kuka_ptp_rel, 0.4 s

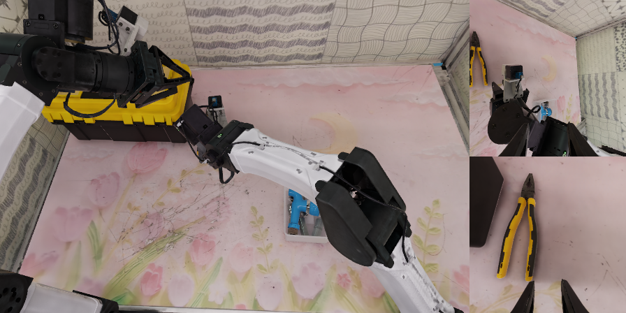R joints 51 136 113 -37 26 37, 415 96 61, 61 8 -79, 11 -99 -1, 29. L joints -11 91 102 -60 34 -29, 370 143 329, 43 -66 -62, -9 -71 70, 41. Camera 6 4 703, 50 8 -86, 4 -100 -7

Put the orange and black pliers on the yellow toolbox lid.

R: PTP_REL {A1 0.67, A2 4.09, A3 6.51, A4 -2.99, A5 2.38, A6 3.35}
R: GRIP(29.2)
L: GRIP(39.7)
